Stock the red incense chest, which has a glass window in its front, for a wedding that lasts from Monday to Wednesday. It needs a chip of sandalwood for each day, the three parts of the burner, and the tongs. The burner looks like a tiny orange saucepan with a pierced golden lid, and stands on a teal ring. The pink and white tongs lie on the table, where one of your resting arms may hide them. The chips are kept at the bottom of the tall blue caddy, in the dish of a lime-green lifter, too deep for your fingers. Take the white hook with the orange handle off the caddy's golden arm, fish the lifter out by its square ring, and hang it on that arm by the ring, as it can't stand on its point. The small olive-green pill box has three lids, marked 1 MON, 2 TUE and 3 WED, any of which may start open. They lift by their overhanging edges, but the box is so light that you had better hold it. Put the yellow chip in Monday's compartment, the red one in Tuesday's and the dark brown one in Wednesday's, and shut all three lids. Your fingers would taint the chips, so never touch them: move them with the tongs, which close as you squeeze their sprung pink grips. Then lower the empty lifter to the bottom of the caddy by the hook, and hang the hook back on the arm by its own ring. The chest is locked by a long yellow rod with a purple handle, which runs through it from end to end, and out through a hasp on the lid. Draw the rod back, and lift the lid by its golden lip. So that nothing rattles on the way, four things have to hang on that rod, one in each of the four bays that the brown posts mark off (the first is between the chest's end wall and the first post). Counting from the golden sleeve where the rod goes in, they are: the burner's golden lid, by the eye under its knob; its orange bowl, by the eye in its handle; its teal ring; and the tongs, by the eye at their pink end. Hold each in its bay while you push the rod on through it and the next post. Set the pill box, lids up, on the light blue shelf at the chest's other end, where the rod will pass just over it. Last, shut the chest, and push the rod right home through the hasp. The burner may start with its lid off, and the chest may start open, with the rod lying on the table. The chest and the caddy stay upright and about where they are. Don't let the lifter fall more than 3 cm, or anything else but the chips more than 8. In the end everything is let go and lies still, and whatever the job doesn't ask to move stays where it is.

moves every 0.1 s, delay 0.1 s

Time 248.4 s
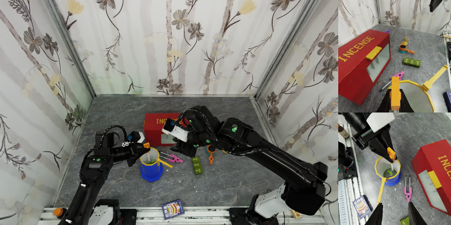C551 R507653331436574520529500596035 L482674339585536539542499409012

L496494509
L497494507
L498493505
L499492504
L499491504
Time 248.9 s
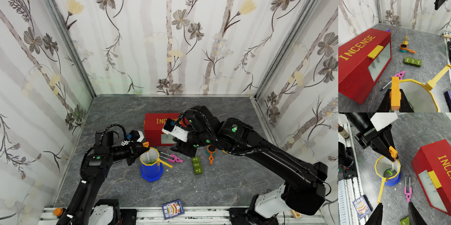C551 R507653331436574520529500596035 L481675340585536538542498409012

L500492503
L500495502
L500498501
hold
hold
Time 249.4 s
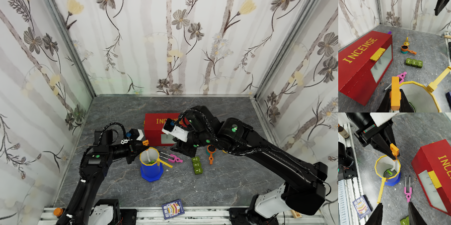C551 R507653331436574520529500596035 L481673341585536539542500409012

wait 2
R512508497501495501506 L500495498499500500490
R524516494502490502506 L500491497498500500490
R529518492502488503500 L500490497497500500490
R530511488503485506500 L500490496497499500490
R526506485504482509500 L500491495496499499490
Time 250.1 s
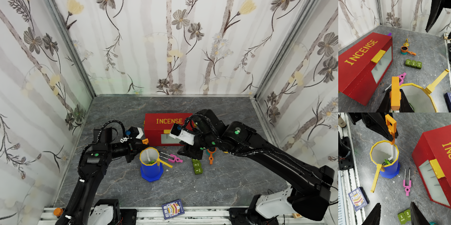C551 R515661331437576516526501597041 L481670341585536539542499409012

R529512484504480508500 L500491495495499499490
R518507485503483507500 L500493496496499500490
R518508484503483506500 L502488494497499500490
R520510483503482506500 L503484492
R529517481502480506500 L504479490
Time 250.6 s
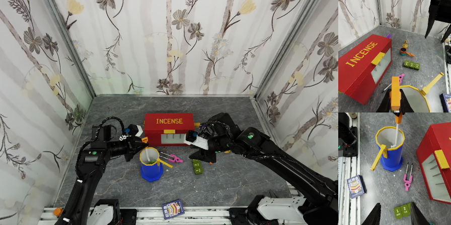C551 R526667329431572509511499599041 L481666340584537538543497410012

R523511483502484505500 L503483492
R523513485499488504500 L504483492
R525516488497492503500 L503482493497499500490
R532522491495496502500 L503477494497499500490
R525517490495496502500 L503483495
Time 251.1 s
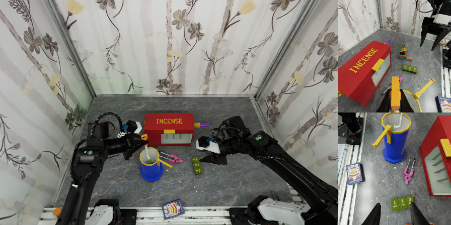C551 R538674330429570505503496600041 L481656338584536540543498410012

R511507486496495502500 L502480502498496500490
R501499484496494503500 L500476509499493500490
R498498484496495503500 L499467516502490499490
R499498484495496502500 L499475513502492499490
R499499485495496502500 L509482509502490497490
